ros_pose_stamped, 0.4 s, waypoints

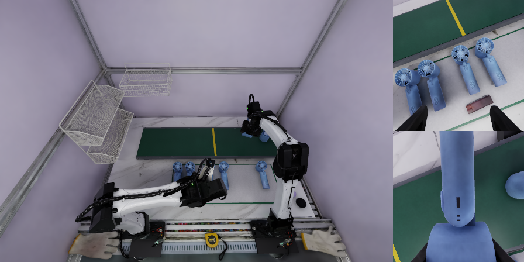R 485 -259 138, 36 -6 -93, -33 -94 -7, 56. L 175 16 191, 67 -19 -72, -36 -93 -10, 68. Camera -118 64 894, 63 -1 -78, -1 -100 1
right_pose: {position: {x: 0.4850, y: -0.2594, z: 0.1381}, orientation: {x: -0.967, y: 0.171, z: -0.188, w: 0.001}}
right_gripper: {position: 0.0556}
left_pose: {position: {x: 0.1749, y: 0.0158, z: 0.1905}, orientation: {x: 0.907, y: -0.189, z: 0.376, w: 0.025}}
left_gripper: {position: 0.0680}

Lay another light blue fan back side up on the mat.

right_pose: {position: {x: 0.5017, y: -0.2294, z: 0.1792}, orientation: {x: -0.948, y: -0.009, z: -0.312, w: 0.061}}
right_gripper: {position: 0.0414}
left_pose: {position: {x: 0.1749, y: 0.0158, z: 0.1906}, orientation: {x: 0.907, y: -0.188, z: 0.376, w: 0.026}}
left_gripper: {position: 0.0686}
